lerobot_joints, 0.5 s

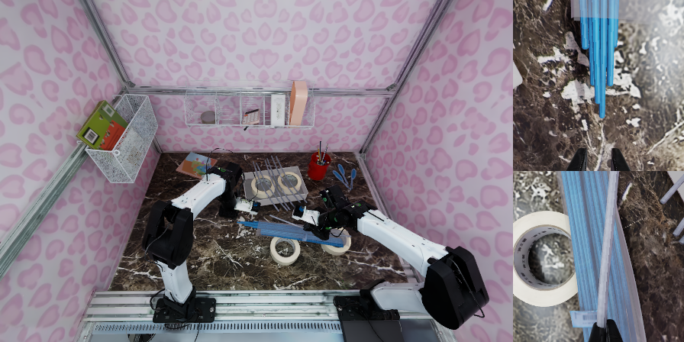R joints 25 77 50 -40 -20 -44, 245 -125 114, 18 47 -87, 95 -30 3, 2. L joints -22 105 82 -65 8 76, 309 150 100, -3 -14 -99, -99 15 1, 19. Camera -104 70 871, 64 -1 -77, -1 -100 0
{"right_j1.pos": 25.1, "right_j2.pos": 76.8, "right_j3.pos": 49.9, "right_j4.pos": -40.2, "right_j5.pos": -20.3, "right_j6.pos": -43.8, "right_grip.pos": 3, "left_j1.pos": -22.0, "left_j2.pos": 105.1, "left_j3.pos": 81.8, "left_j4.pos": -64.7, "left_j5.pos": 8.0, "left_j6.pos": 76.0, "left_grip.pos": 20}

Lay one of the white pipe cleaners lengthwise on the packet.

{"right_j1.pos": 22.3, "right_j2.pos": 78.0, "right_j3.pos": 44.4, "right_j4.pos": -39.3, "right_j5.pos": -24.8, "right_j6.pos": -54.1, "right_grip.pos": 0, "left_j1.pos": -22.0, "left_j2.pos": 105.1, "left_j3.pos": 81.8, "left_j4.pos": -64.7, "left_j5.pos": 8.0, "left_j6.pos": 76.0, "left_grip.pos": 20}
